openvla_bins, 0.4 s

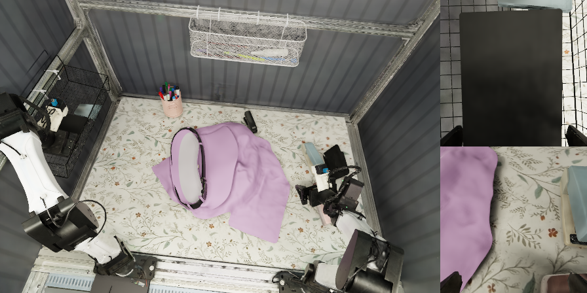R 335 142 975, -29 -32 90, 94 -25 22, 93. L -495 -16 799, -13 8 99, 97 24 10, 88. Camera 971, 3 -53 -85

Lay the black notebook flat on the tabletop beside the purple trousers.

103 93 145 124 128 125 232 128 128 127 127 127 128 218
